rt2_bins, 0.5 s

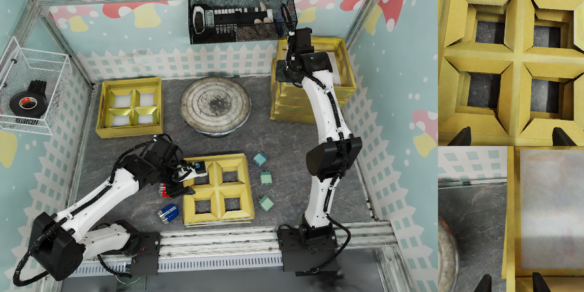R 514 -248 278, 60 -4 -80, -7 -100 0, 28. L 173 93 136, 6 -53 -84, -99 -14 2, 63. Camera -121 2 979, 45 -1 -89, -2 -100 0

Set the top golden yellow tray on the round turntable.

0 128 128 128 128 128 128 177 125 121 119 130 128 121 83
